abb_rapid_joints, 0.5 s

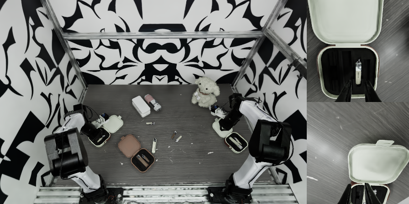R joints -10 103 76 -62 -3 -46, 331 -349 76, 3 5 -100, 60 -80 -2, 19. L joints 20 96 61 -48 12 57, 300 370 54, 16 -18 -97, -64 -77 4, 18. Camera -122 67 885, 63 -1 -78, -1 -100 1
T_ROB_R: MoveAbsJ [-9.6,103.3,76.2,-62.1,-3.4,-45.7], vmax, fine, tool0;
T_ROB_R: g_MoveTo 19.4;
T_ROB_L: MoveAbsJ [20.1,95.7,61.3,-48.5,12.3,57.2], vmax, fine, tool0;
T_ROB_L: g_MoveTo 17.8;

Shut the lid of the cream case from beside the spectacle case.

T_ROB_R: MoveAbsJ [-2.4,110.7,85.4,-70.1,3.4,-35.4], vmax, fine, tool0;
T_ROB_R: g_MoveTo 19.1;
T_ROB_L: g_MoveTo 16.8;
